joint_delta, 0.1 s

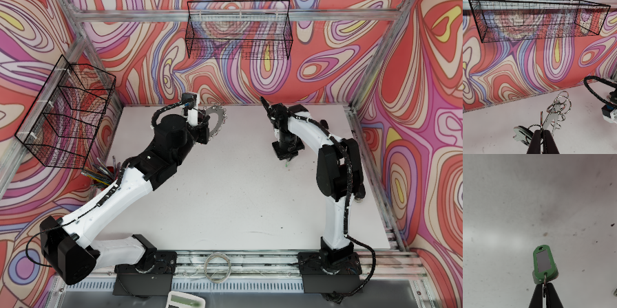R joints 20 117 97 -72 10 5, 363 -198 102, 1 -17 -99, 27 -95 17, 2. L joints -37 68 62 -4 -19 -3, 350 103 365, 93 -31 -18, -31 -95 0, 2. Camera -184 -1 937, 56 2 -83, 1 -100 -2

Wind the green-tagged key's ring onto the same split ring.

R504475484521485482498 L500500500500500500498
